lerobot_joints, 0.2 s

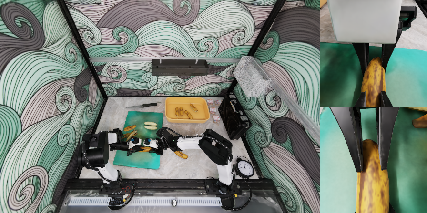R joints 55 116 61 8 -26 -24, 218 128 28, 1 75 -66, 100 -2 -1, 23. L joints 8 96 35 -38 63 100, 216 181 54, 5 -90 -44, -100 -5 -2, 16. Camera -134 62 892, 65 0 -76, 0 -100 0
{"right_j1.pos": 54.6, "right_j2.pos": 116.4, "right_j3.pos": 61.1, "right_j4.pos": 7.6, "right_j5.pos": -25.7, "right_j6.pos": -23.7, "right_grip.pos": 24, "left_j1.pos": 8.1, "left_j2.pos": 96.1, "left_j3.pos": 35.4, "left_j4.pos": -37.5, "left_j5.pos": 63.4, "left_j6.pos": 99.9, "left_grip.pos": 17}

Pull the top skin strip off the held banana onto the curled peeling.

{"right_j1.pos": 54.6, "right_j2.pos": 116.4, "right_j3.pos": 61.1, "right_j4.pos": 7.7, "right_j5.pos": -25.7, "right_j6.pos": -23.7, "right_grip.pos": 22, "left_j1.pos": 14.1, "left_j2.pos": 89.3, "left_j3.pos": 35.1, "left_j4.pos": -44.9, "left_j5.pos": 61.5, "left_j6.pos": 101.8, "left_grip.pos": 14}
